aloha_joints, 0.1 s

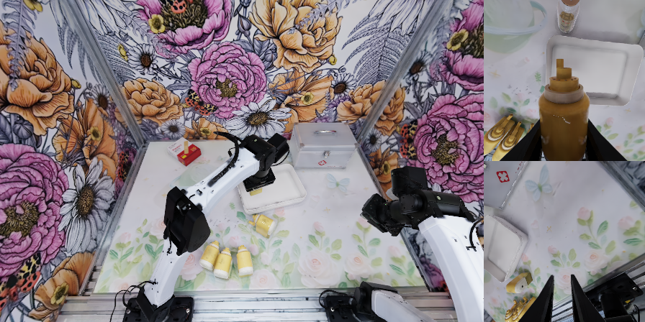R joints -11 62 61 -69 -4 35, 220 -335 192, 35 0 -94, -66 -71 -25, 25. L joints -44 128 130 -82 -10 -62, 357 4 171, 25 2 -97, 32 -94 6, 48. Camera -62 58 798, 65 -1 -76, -1 -100 0
[-0.762, 2.242, 2.269, -1.427, -0.181, -1.087, 0.52, -0.185, 1.088, 1.070, -1.207, -0.064, 0.608, 0.26]

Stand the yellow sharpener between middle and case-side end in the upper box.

[-0.764, 2.287, 2.251, -1.405, -0.181, -1.085, 0.32, -0.185, 1.088, 1.070, -1.207, -0.064, 0.608, 0.27]
